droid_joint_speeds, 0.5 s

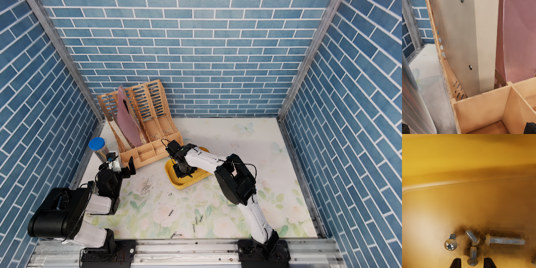R joints 47 128 99 -49 5 19, 340 21 29, 20 7 -98, 42 -91 2, 21. L joints -1 88 11 64 -8 0, 361 323 118, 97 12 -20, 12 -99 -3, 93. Camera -122 -51 901, 63 -1 -77, -1 -100 1

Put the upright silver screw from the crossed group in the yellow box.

[0.27, -0.51, -0.35, -0.19, 0.10, 0.42, 0.77, 0.00, 0.00, 0.00, 0.00, 0.00, 0.00, 0.00]
